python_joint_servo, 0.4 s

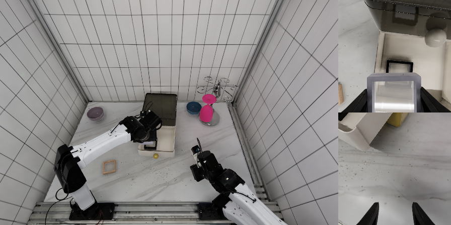R joints 35 38 30 -44 5 7, 181 -198 125, 55 27 -79, 44 -90 0, 50. L joints -47 101 91 -61 -22 -48, 316 58 192, 47 1 -88, 7 -100 2, 69. Camera -127 -62 902, 65 0 -76, 0 -100 0
right.servo_j([0.605, 0.656, 0.519, -0.770, 0.094, 0.126])
right.gripper.move(0.050)
left.servo_j([-0.813, 1.757, 1.593, -1.073, -0.380, -0.831])
left.gripper.move(0.069)

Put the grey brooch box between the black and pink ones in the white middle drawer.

left.servo_j([-0.843, 1.846, 1.666, -1.120, -0.365, -0.859])
left.gripper.move(0.058)
